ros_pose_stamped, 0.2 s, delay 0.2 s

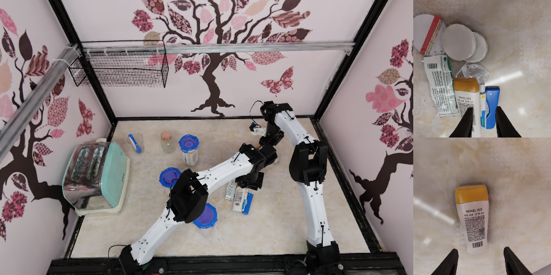R 489 -247 64, 3 -12 -99, 70 -70 11, 54. L 290 -115 65, 10 -8 -99, -33 -94 5, 28. Camera -124 55 875, 64 0 -77, -2 -100 -1
right_pose: {position: {x: 0.4892, y: -0.2474, z: 0.0643}, orientation: {x: 0.923, y: 0.379, z: -0.006, w: 0.061}}
right_gripper: {position: 0.0537}
left_pose: {position: {x: 0.2905, y: -0.1145, z: 0.0652}, orientation: {x: 0.984, y: -0.168, z: 0.055, w: 0.034}}
left_gripper: {position: 0.0280}

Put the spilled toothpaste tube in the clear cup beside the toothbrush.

right_pose: {position: {x: 0.4895, y: -0.2457, z: 0.0535}, orientation: {x: 0.921, y: 0.384, z: -0.014, w: 0.058}}
right_gripper: {position: 0.0531}
left_pose: {position: {x: 0.2900, y: -0.1171, z: 0.0542}, orientation: {x: 0.985, y: -0.164, z: 0.051, w: 0.028}}
